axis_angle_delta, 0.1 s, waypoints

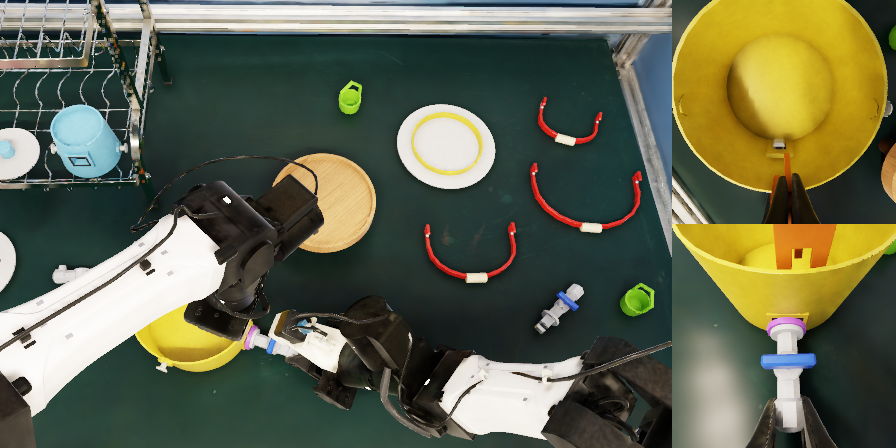R 203 7 33, 28 72 -64, 93 -36 0, 19. L 244 93 117, 8 14 -99, 93 -37 2, 4. Camera -4 4 866, 43 -6 -90, -3 -100 5

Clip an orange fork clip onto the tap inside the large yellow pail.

right position: 0.2 -0.1 0.0; rotation: 0.55 0.25 -0.80 0.3; gripper: 0.5
left position: -0.2 0.8 -2.0; rotation: 0.99 0.06 0.10 2.6; gripper: 0.0
